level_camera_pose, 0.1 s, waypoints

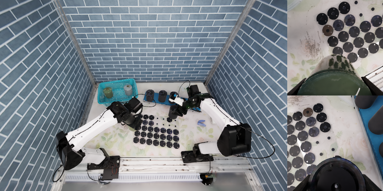R 220 715 450, -52 82 22, 46 5 89, 70. L -69 682 335, 16 95 26, 85 0 -53, 78. Camera 883, -1 78 63, 100 1 0
R555679362448582522546505589070 L483670334516595526585500447078

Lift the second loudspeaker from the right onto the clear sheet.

R542679353446580526546502589057 L483670334515595526585501448066
